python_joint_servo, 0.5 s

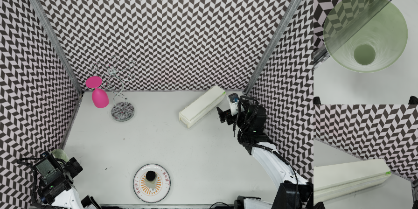R joints -4 72 44 13 -15 -24, 416 -294 249, 95 17 -27, 25 -91 33, 93. L joints 44 34 32 -48 2 -1, 148 442 135, 46 42 -78, 69 -72 2, 94. Camera -103 34 888, 64 1 -77, 0 -100 -1
right.servo_j([-0.077, 1.258, 0.772, 0.228, -0.254, -0.414])
right.gripper.move(0.093)
left.servo_j([0.774, 0.597, 0.550, -0.839, 0.028, -0.014])
left.gripper.move(0.094)

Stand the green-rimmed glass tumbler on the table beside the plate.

right.servo_j([-0.077, 1.258, 0.772, 0.228, -0.254, -0.413])
right.gripper.move(0.094)
left.servo_j([0.773, 0.584, 0.542, -0.805, 0.014, -0.007])
